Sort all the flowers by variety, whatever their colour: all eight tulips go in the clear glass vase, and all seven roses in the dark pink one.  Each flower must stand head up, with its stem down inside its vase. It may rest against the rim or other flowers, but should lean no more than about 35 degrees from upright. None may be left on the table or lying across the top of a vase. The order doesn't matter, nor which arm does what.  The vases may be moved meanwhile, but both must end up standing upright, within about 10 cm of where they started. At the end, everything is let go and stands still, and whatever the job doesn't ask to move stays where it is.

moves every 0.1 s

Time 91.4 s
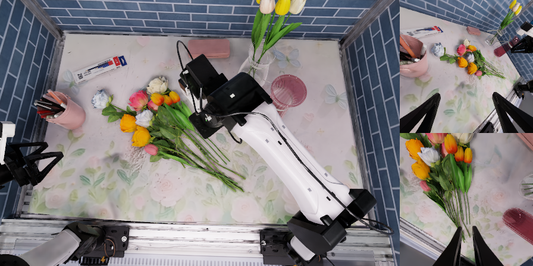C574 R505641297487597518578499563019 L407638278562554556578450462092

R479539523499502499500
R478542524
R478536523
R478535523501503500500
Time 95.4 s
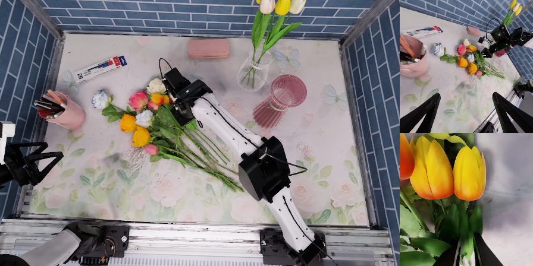C574 R490685317488598517580499560019 L407638278562554556578450462092

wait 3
R500500500
R500501501
R500500501500500500482
R500500501500500500482
R500501501500500500495
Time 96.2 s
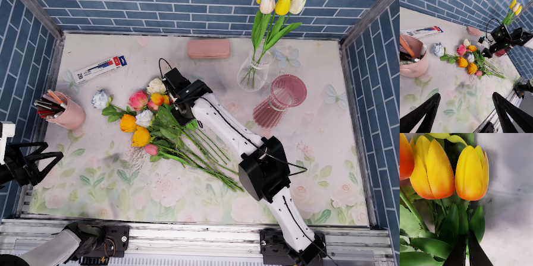C574 R490685317488598517580499560004 L407638278562554556578450462092

hold
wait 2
R500483500504500504497
R501466500508500507497
R503445498513500513497
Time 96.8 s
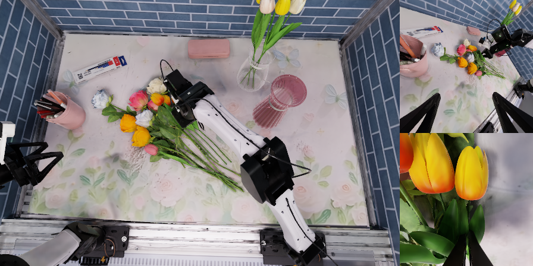C574 R491685315488598517580499560004 L407638278562554556578450462092

R502424501519500518497
R496427508519500518497
R495416513522500521497
R498417512523500522497
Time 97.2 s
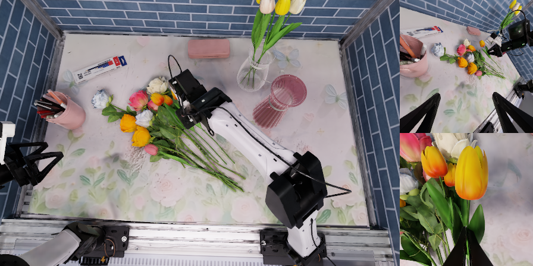C574 R493669314477592531581500559004 L407638278562554556578450462092

R509418505523502521497
R511409506525503522497
R504423510521502518497
R505429515521507514497
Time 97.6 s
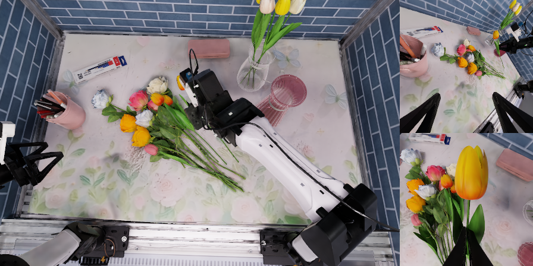C574 R497650313466581547582501557004 L407638278562554556578450462092

R509437518521513511498
R517439518521518508498
R522431519522521508498
R524423521524523508498
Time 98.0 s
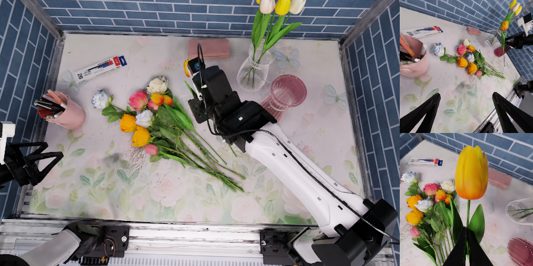C574 R502640318472573562589496544004 L407638278562554556578450462092

R525421521525523508498
R526420521526524508498
R517431516521517508498
R517428515522518509498
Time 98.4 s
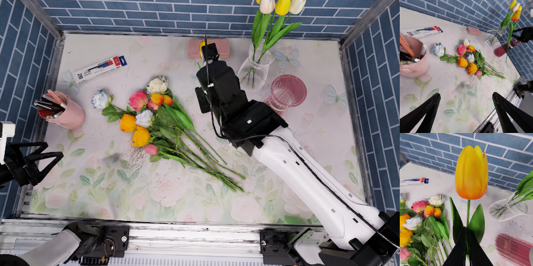C574 R509629323486563577596490526004 L407638278562554556578450462092

R520424515523519509498
R525418516526521509498
R520427512523516509498
R524426512523517509498
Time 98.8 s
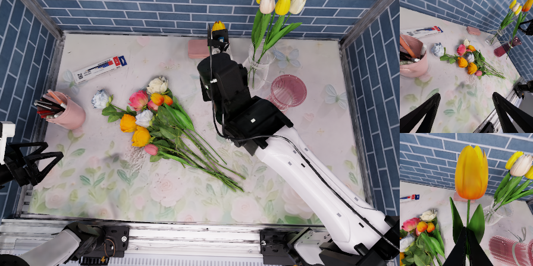C574 R514619328498551586599488509004 L407638278562554556578450462092

R528424513524519509498
R524431510521516508498
R528430513522517509498
R533432515522519508498
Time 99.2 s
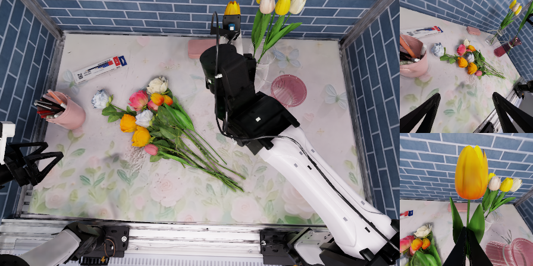C574 R519607332509539592599489495004 L407638278562554556578450462092

R541429520524522508498
R545428523526524508498
R547434525525525507498
R548439525524524506498
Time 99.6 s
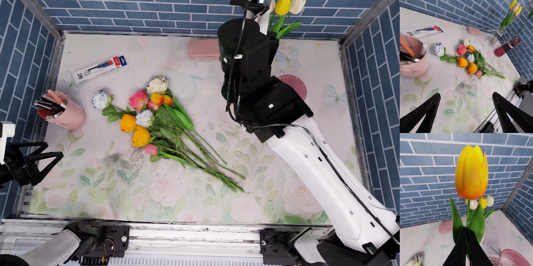C574 R531592340528522593596497472004 L407638278562554556578450462092

R549439525524524505498
R551438523524524505498
R547443522522521505498
R541451518520518504498
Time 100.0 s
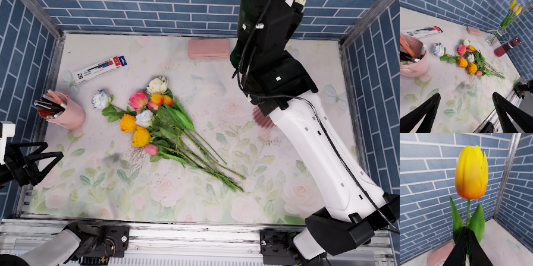C574 R543582349546508589589504454004 L407638278562554556578450462092

R534460514517514503498
R525468507513510502498
R519474506511507502498
R516477505509505503498
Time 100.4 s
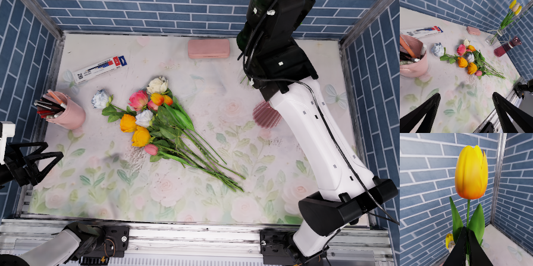C574 R551578355556500583583509445004 L407638278562554556578450462092

R515479506509504503498
R514482505508503502498
R513484504507503502498
R511483503507502502498
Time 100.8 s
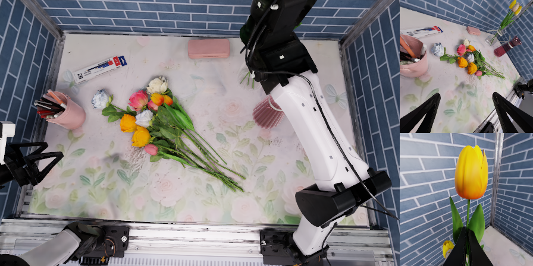C574 R554578358558499581581510442004 L407638278562554556578450462092

R510482503507502502498
R510481502507502502498
R509481501507501502498
R507481499507501502498
